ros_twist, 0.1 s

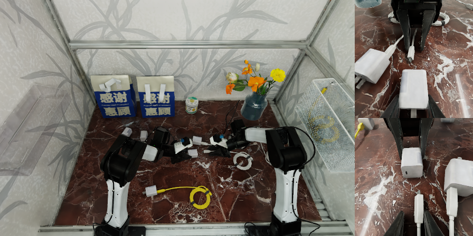R 372 -93 12, -8 86 -51, 100 9 -1, 28. L 356 23 22, 14 -87 -48, -99 -16 1, 35. Camera -111 84 875, 63 -1 -77, 0 -100 1

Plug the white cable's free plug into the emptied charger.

right_twist: {linear: {x: 0.011, y: -0.017, z: 0.025}, angular: {x: -0.03, y: -0.04, z: -0.01}}
right_gripper: {position: 0.028}
left_twist: {linear: {x: 0.000, y: 0.000, z: 0.000}, angular: {x: 0.00, y: 0.00, z: 0.00}}
left_gripper: {position: 0.000}
